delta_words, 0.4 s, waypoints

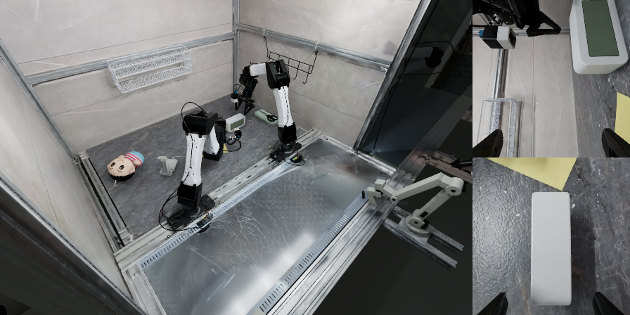R 29 706 1213, -36 87 -33, -65 2 76, 77. L -87 694 1026, 2 2 100, -1 100 -2, 90. Camera 807, 0 67 74, 100 0 0

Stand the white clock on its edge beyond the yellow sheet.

R right 3 up 7 near 5 ccw 1 open 1 L down 1 tipaway 0 open 1
